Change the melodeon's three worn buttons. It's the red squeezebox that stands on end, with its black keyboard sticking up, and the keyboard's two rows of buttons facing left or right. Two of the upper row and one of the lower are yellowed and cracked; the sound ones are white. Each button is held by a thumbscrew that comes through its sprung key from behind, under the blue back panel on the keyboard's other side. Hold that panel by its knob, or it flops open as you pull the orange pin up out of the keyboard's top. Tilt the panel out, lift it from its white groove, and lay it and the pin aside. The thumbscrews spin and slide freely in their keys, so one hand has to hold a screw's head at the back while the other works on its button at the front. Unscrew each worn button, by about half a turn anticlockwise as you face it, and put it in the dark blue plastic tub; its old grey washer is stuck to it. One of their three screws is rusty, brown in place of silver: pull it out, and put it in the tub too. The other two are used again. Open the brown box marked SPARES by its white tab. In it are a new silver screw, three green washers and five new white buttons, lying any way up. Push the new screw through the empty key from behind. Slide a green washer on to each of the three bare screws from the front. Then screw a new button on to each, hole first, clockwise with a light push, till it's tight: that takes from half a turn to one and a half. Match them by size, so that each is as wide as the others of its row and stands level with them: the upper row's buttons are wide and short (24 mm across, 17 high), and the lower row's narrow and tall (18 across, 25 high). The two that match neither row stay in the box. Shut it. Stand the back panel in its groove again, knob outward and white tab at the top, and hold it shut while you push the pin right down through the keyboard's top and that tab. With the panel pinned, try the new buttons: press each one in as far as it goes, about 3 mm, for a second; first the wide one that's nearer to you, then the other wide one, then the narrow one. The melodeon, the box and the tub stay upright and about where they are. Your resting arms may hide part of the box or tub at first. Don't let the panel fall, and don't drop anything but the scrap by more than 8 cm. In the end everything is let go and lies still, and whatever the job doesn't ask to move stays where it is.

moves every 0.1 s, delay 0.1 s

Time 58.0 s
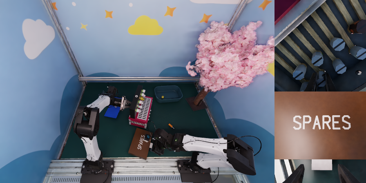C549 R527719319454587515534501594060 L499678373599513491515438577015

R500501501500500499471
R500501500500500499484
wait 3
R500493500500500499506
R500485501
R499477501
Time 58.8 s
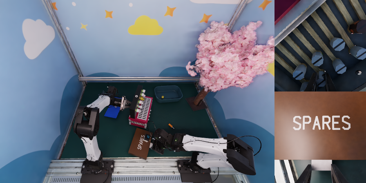C549 R527718319454587515534501594035 L499678373599513491515438577015

R498470501
R496464502
R493460503
R490457504501500503500
R487455505501500504500
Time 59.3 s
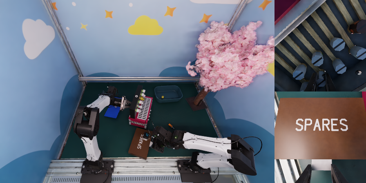C549 R526710320458590514533501594035 L499678373599513491515438577015

R482453506501500505500
R478453507501500505500
R475456509501501504500
R471458510501501504500
R466458512502501506500
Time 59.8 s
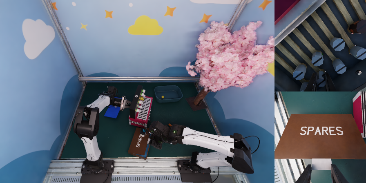C549 R521699322461591513533501594035 L499678373599513491515438577015

R460457514503501509500
R455459516503501510500
R452462517503501511500
R452468518503501510500
R454474517503501509500
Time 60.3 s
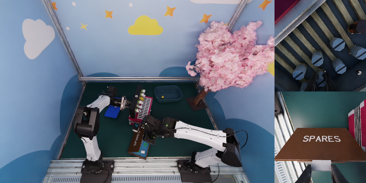C549 R509689325460591513533501594035 L499678373599513491515438577015

R457481516503501508500
R461487515502501506500
R471491511502501505500
R475494510501501504500
R479496509501501504500
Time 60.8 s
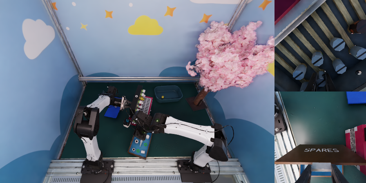C549 R498686329457589514533501594035 L499678373599513491515438577015

R479496509501501504500
R482497508501501503500
R484498507501501503500
R485499507
R485499507
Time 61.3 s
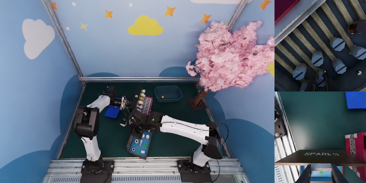C549 R493686331456589515533501594035 L499678373599513491515438577015

R485499507
R485500507
R488500506
R491499505
R493499504
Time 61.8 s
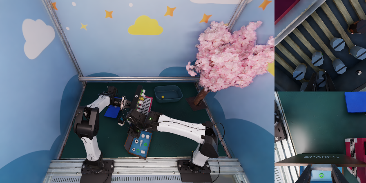C549 R490686332455588515533501594035 L499678373599513491515438577015

R495499504
R495499504
R496499503
R497499503
R498499502
